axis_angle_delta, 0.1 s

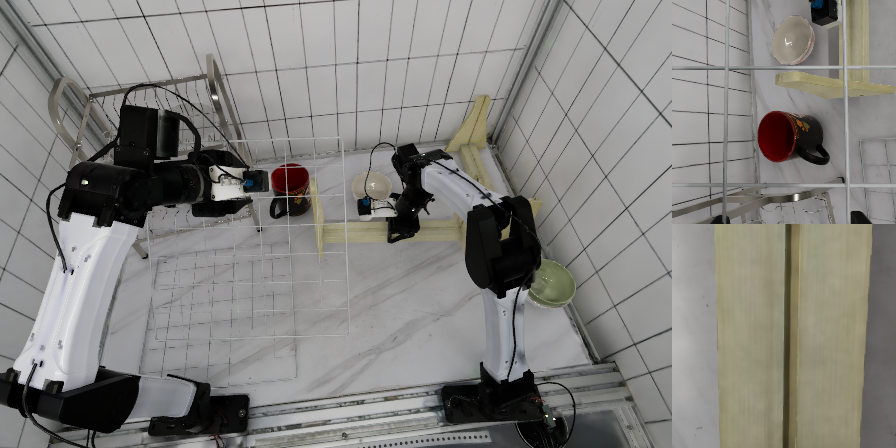R 396 -135 67, -5 30 -95, 100 -5 -7, 47. L 319 161 370, 54 -51 -67, -78 1 -63, 52. Camera -100 0 864, 55 0 -83, -4 -100 -3

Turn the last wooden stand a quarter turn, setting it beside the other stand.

right position: 2.3 -1.5 4.6; rotation: 0.11 -0.27 -0.96 15.2; gripper: 0.2
left rotation: 0.52 0.51 -0.69 0.1; gripper: 1.2
